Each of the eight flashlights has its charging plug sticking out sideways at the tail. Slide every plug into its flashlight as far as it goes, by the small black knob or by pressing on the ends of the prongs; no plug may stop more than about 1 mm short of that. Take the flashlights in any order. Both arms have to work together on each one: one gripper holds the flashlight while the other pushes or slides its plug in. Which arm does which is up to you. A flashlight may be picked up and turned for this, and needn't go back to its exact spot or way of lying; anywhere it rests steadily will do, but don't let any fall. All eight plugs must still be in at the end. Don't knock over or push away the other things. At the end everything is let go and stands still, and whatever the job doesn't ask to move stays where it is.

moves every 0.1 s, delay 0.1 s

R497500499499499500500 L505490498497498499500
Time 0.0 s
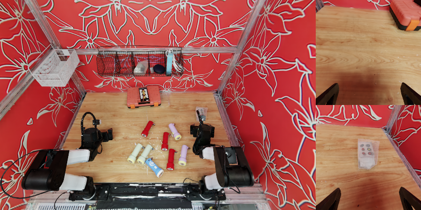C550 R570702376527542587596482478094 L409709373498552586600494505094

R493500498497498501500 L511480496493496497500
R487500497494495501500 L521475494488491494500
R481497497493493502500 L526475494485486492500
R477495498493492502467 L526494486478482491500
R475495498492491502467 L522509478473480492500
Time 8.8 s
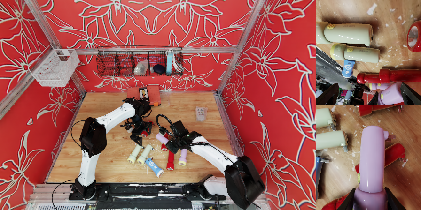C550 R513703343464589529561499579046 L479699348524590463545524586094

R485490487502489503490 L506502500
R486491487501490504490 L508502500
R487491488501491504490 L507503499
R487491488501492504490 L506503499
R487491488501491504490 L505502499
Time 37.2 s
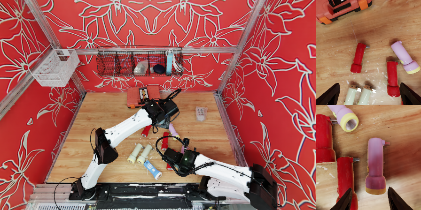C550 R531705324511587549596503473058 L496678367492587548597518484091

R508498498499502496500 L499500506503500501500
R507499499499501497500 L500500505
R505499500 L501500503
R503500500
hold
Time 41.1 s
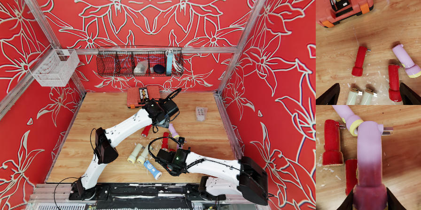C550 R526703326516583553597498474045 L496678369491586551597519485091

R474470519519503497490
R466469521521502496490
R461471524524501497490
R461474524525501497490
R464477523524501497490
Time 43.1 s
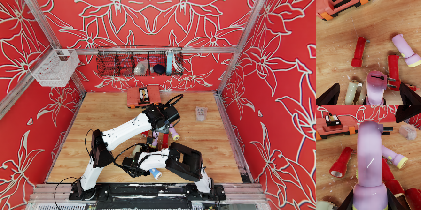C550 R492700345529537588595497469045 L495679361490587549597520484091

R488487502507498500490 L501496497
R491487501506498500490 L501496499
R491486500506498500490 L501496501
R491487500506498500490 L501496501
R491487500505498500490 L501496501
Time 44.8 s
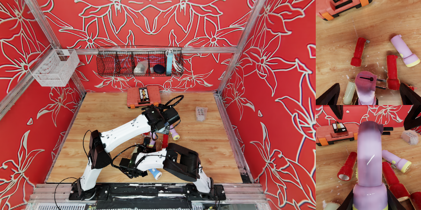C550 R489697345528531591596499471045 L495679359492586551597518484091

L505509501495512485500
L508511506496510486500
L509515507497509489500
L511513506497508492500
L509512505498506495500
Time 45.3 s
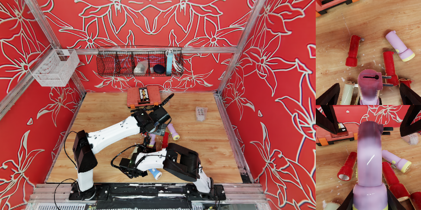C550 R489697345528531591596499471045 L493681359507588547597505476091

L506510506498505496500
L502510505498503498500
L500509505498503498500
L500508505499503498500
L501507503498503499500
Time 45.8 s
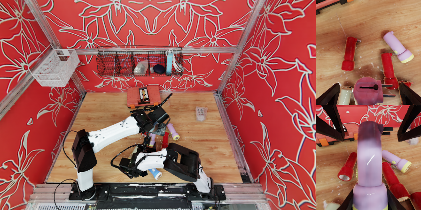C550 R488697345528531591596499471045 L493684360511588546596502473091

L502505502498502499500
L502504501
L502503501
L502503501
L503503501
L502503501
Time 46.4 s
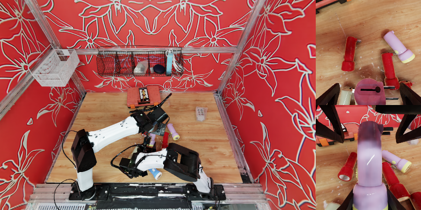C550 R488697345528531591596499471045 L493685361511588546596502472091

L502503501
L502503501
L501503501
L501503501
L500503501
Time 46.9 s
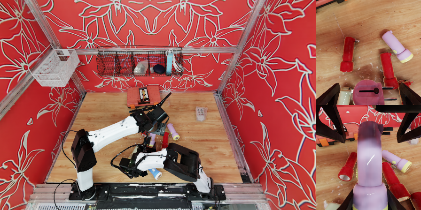C550 R488697345528531591596500471045 L494685361513588545596500471091

L500502501
L500502500
L500502500
L500502500
L500502500
L500502500
L500502500500500500460
L500502500500500500460
L500502500500500500460
L498502501501500501466
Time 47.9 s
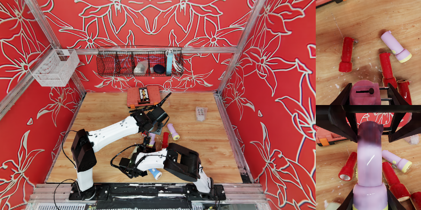C550 R488697345527531591596499471045 L494685361514588545596499471052

R502501500 L500502500500500500475
R502500500 L502501500501500500482
R502500500 L502501500501500500482
R502500500 L502501500501500500482
R502500500
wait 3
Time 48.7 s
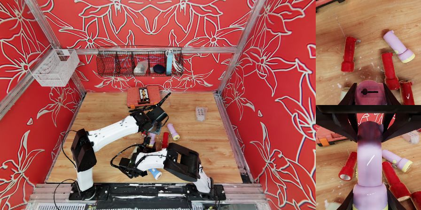C550 R488697345527532591596500471045 L493685361512589545596501471037

hold
hold
hold
L500500501500500500528
L500500501500500500528
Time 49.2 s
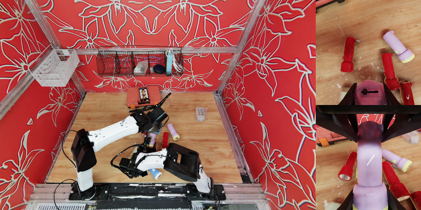C550 R488697345527532591596500471045 L493685361513588545596501471040

L499500500500500500521
L497500498
L496500497
L496500497
R502500499 L495490496
R503500499499500500490 L495479495
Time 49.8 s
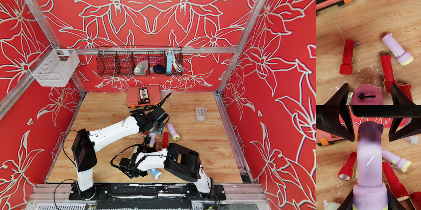C550 R488697345527532591596499471045 L494686362513588547596501471064

R517498493493500502490 L498474502500497504500
R529496487487500504490 L503471510502494506500
R526497487487501505490 L502482510502494507500
R525501485484501507490 L496497511501492512500
R529509483481501506490 L490502513501490514500
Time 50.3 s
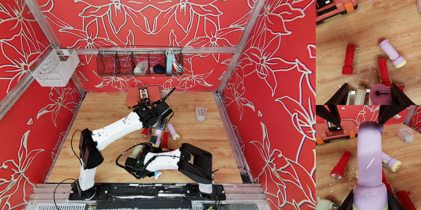C550 R496693342526539588596500472045 L498677364510587549596504474064

R534511482480500504490 L491502515501489515500
R534510482479501506490 L490501511501491511500
R534512481478500506490 L488499505501494509500
R533516481478500504490 L488497501500495506500
R534519479477499504490 L492494501501497503500
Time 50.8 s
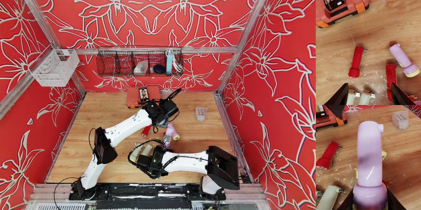C550 R511693336523558578596502471045 L497679369494587550597517482064

R533520479477499504490 L495496501501497502500
R532521478477499504490 L495498500
R531522478477498505490 L496498500
R530524477477498505490 L498498501
R524523479480497504490 L499498501
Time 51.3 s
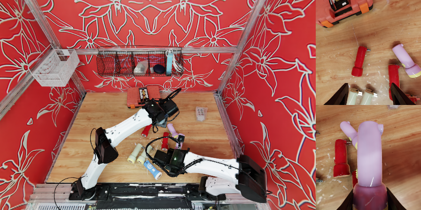C550 R527697329519576563595502469045 L496678369491586550597519484064

R515527483483497503490
R507531487486496503490
R501541491490497503490
R493546496494498504490
R487541500497498506490
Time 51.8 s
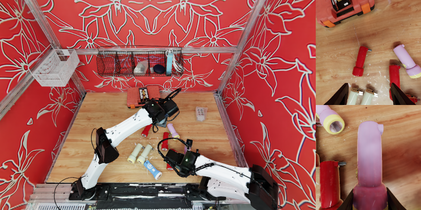C550 R538708323520585549595495470045 L495678369490586550597520485064

R483533503498499507490 L491502493500501499500
R482525505500500509490 L482504485500502499500
R482515506500500508490 L471504476500503497500
R485510504500500507490 L472490475503504492500
R487505503500500506490 L474482475505504489500
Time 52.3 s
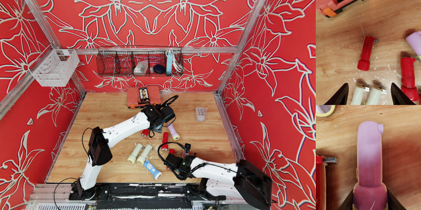C550 R537719323519586548596495472045 L487685364484587546595526484064

R490505502499500505490 L486483484504504489500
R492505501498500504515 L486492482502505491500
R492505500498500504515 L483500478501506492500
R493505500498500503512 L474505471500506494500
R495495499 L473500470501506492500
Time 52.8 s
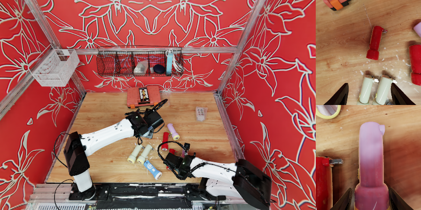C550 R535719324516586549596498472058 L475685355490587548596521482064

R498484499 L476497471501507491500
R499478499 L480499474501506491500
R499465500 L482503475500507492500
R501459499 L482506474500507493500
R503461498 L485506477500507494500
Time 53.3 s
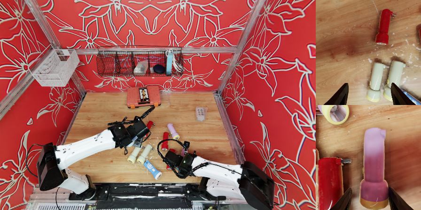C550 R533713324513586549596502472058 L463686344496587549596517479064

R494470501495501500500 L485507476500507493500
R486481503491501501500 L485509475500507492500
R474489508488501503500 L487512476499507493500
R464493512487500506500 L492510480499507494500
R459495513486500509500 L497509485499507494500
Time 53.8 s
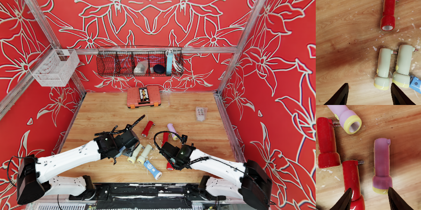C550 R527703328512590543595502470058 L454690335501587549596513474064

R467495509489499509500 L500508488499506495500
R464495510490499510533 L501508489500506494500
R461494511489499510533 L503508489500506494500
R454494515487500511517 L502510488500506494500
R464495512490500509500 L503507490500505494500
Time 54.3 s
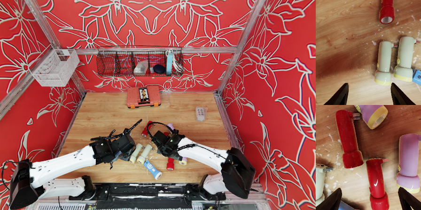C550 R515703332504595531595506469090 L452693332505588548595511470064

R465495510489500510500 L505508492499505494500
R463495509488500510500 L506508493499506494500
R456494513487500510500 L507511492499506494500
R466495509489500508500 L506509492500506495500
R467496507488500508500 L509508493500506494500
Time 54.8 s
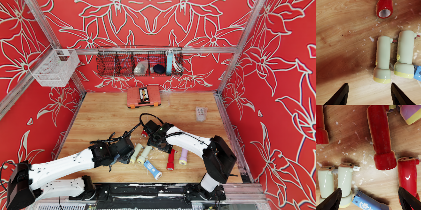C550 R498702340492598517593514466091 L452698329508588547594509467064

R467495507487501508500 L511508494500506494500
R459495511485501509500 L511510495500506494500
R468496507488501508500 L510509495500506494500
R472497504488501507500 L510509495499506494500
R476496502488501506500 L511508496499505495500
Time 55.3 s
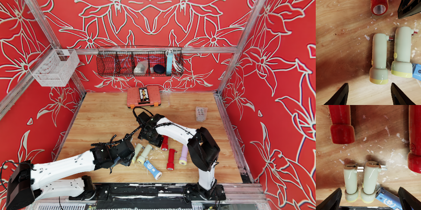C550 R485701346482598506591519464091 L454701328512588547593507464064

R475496505489501506500 L511508496499505495500
R478497504490501505500 L510509496500505496500
R483498501490501504500 L508509495499505496500
R486498499491501503500 L507508496499505496500
R491498498493502502500 L506505496499504496500
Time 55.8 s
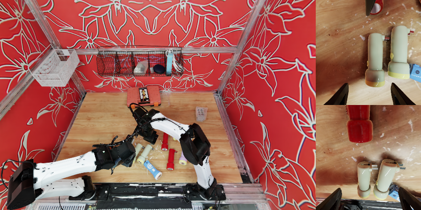C550 R476701349475597497590522462091 L456703328515587546592504462064

R493499498494502501500 L506505496499504497500
R493498499494502501500 L505506496499504497500
R491498501494502502500 L505506496499504497500
R491499501494501502500 L505506496499504497500
R492499500494501502500 L505506496499504498500
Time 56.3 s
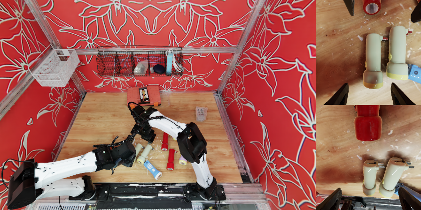C550 R472700350473596493589523461091 L457704328516587546592503461064

R495499499495501501500 L504506496499504498500
R497499497496501500500 L504505495499504498500
R499500497496501500500 L503504496499504497500
R499499497496501500500 L503504496499504497500
R498499498497501500500 L503504496499503498500
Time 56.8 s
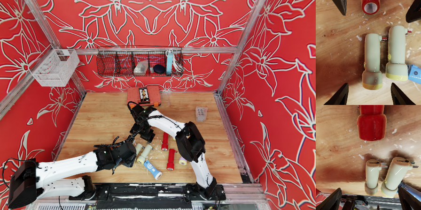C550 R471700351471595491589523461091 L457704328517587546592503461064

R499500498497501500500 L502501497500503498500
R499500499 L503498499500502497500
L502498499
L501498500
hold
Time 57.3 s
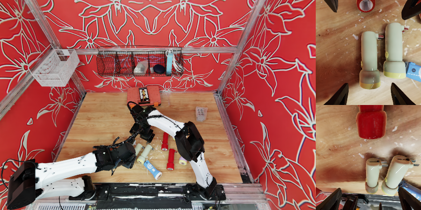C550 R471700350471595489589522459091 L458705327520587544591501458064

hold
hold
L499510502501498501493
L499520504500497501493
L499534504500497501495
L500541505
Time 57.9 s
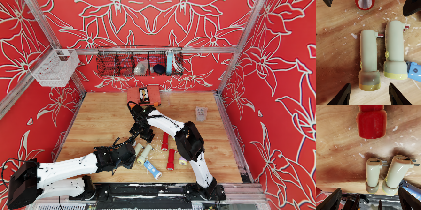C550 R471700350471595489589522459091 L458709327520588544590501457058

L502531505
L505518507503498497500
L508509508504498496500
L506505507503498497500
L502504505
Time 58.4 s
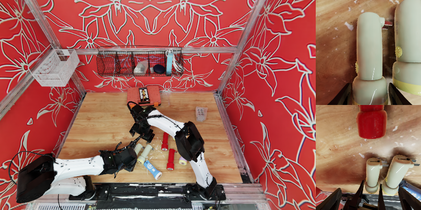C550 R471700350471595489589522459091 L458719326520588543590501457057

L500502504
L500502504
L499502503501498500471
L499502503501498501471
L498502503500498501484
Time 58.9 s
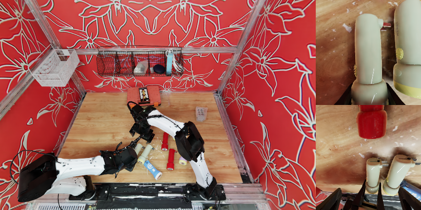C550 R471700350471595489589522459091 L459720327521587544590500457045

L497502502500498501484
L497502501500498501484
L497490500
L497479500
L497478499
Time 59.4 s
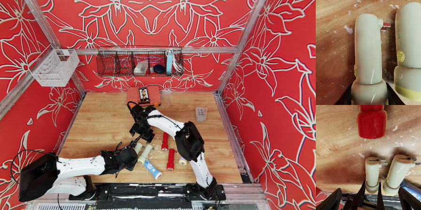C550 R471700350471595489589522459091 L458720328520587545591501459045

L501471500
L503470500501501498490
L503470500
L504472500
L504475500
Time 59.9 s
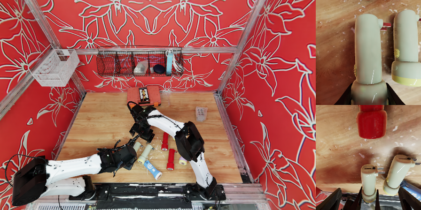C550 R471700350471595489589522459091 L457713327518588544591502459045

L504478500
L505478500501502498490
L506480500502502497490
L507479501502502497490
L506478501502502497490
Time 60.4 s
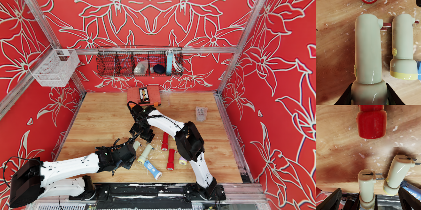C550 R471700350471595489589522459091 L456710326516589543591503459045

L507479502502502497490
L507481502502502496490
L507484501502502496490
L507485501502502496490
L508485501502502496490
